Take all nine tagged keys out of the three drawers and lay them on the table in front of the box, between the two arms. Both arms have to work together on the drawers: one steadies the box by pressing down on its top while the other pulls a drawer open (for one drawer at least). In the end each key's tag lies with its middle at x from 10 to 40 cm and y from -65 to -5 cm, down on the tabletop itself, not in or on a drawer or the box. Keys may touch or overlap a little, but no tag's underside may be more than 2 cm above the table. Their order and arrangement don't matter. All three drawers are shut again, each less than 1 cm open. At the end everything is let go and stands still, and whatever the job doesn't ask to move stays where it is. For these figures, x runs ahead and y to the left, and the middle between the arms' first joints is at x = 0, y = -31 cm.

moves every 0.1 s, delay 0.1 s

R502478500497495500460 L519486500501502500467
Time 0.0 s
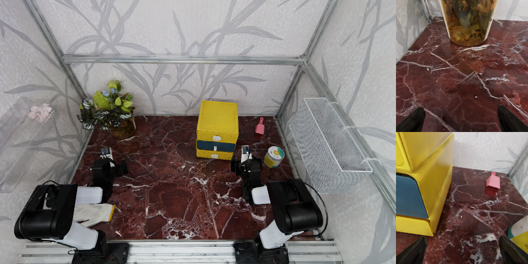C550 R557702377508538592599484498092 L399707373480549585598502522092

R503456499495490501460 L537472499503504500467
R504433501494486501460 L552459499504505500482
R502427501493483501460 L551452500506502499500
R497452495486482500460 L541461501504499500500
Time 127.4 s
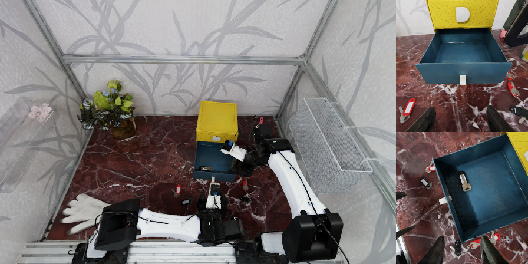C550 R534674349451585521542502591047 L516687328507534594600501492064

R494504519500499497500
R496504516
R498504514
R499504513501500497500
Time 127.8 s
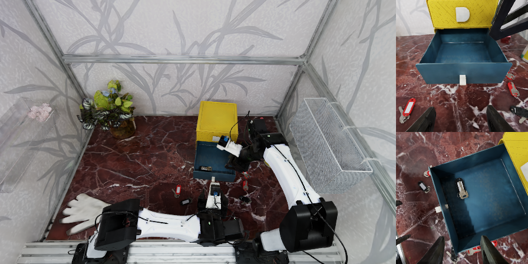C550 R531674353450585520540502591047 L516687328507534594600501492064

R499504512
R499505513500499497500
R499505512
R501505510
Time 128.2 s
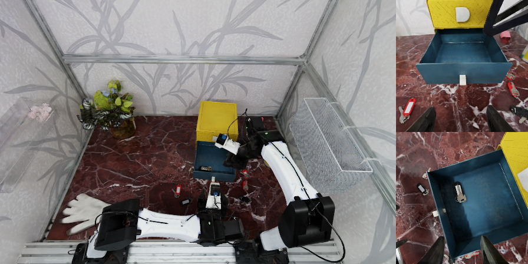C550 R529674356450584520539502592047 L516687328507534594600501492064

R502506505
R503505504
R504505504
R504505504
R504505504
R504505504
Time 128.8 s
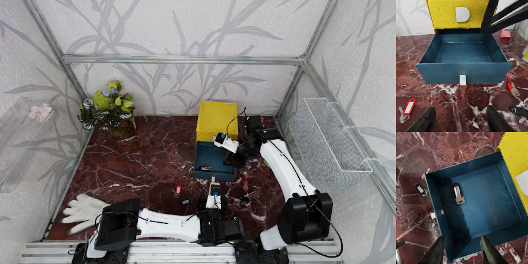C550 R529675356451585519539502592047 L516687328507534594600501492064

R503503503
R502501502
hold
hold
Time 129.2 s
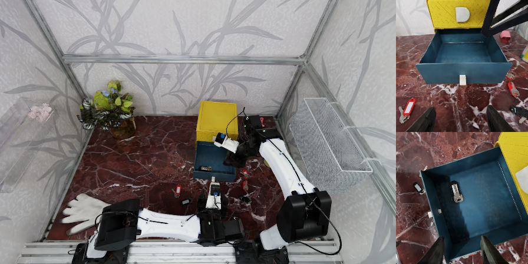C550 R530675357452586519540502592047 L516687328507534594600501492064

hold
hold
R486505503500493499513
R473510506500487497513
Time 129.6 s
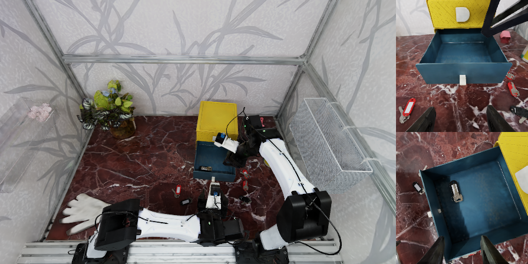C550 R530675357453586519539501592053 L516687328507534594600501492064

R462515507499482495508
R459517507499480494500
R462517506499480494500
R463516505499480493500
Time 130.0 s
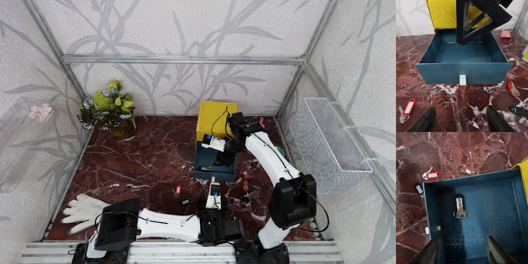C550 R516680361454588509519500598060 L516687328507534594600501492064

R471523502498483494500
R478528498497486494500
R487529496497490495500
R492520498498494497500
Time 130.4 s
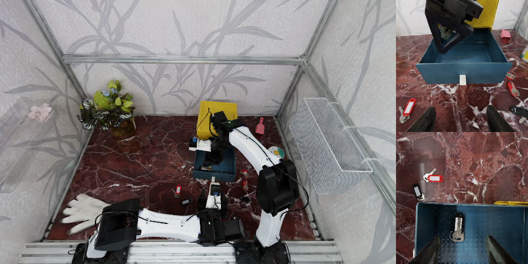C550 R507688363458591500503501600060 L516687328507534594600501492064

R496516499500496498500
R498516498
R499518497
R500521494
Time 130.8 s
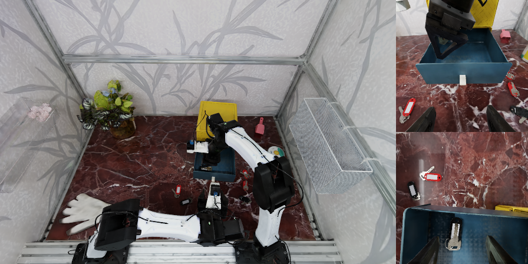C550 R506691364458591501500499600060 L516687328507534594600501492064

R500520493497499499500
R500519493497499499500
R500519493497499499500
R500519493497499499500
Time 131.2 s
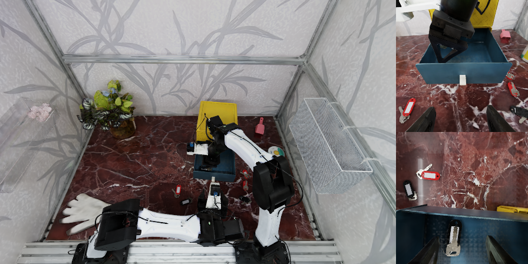C550 R506694364458591502500498600060 L516687328507534594600501492064

R500518493497500499500
R500515493497500499500
R501512493496500499500
R501510493496500499500
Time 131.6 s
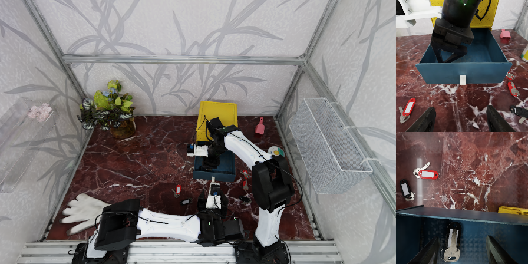C550 R506696364458591502500498600060 L516687328507534594600501492064

R501510492496500499500
R501509492496500499500
R501509492496500499500
R501508492496500499500
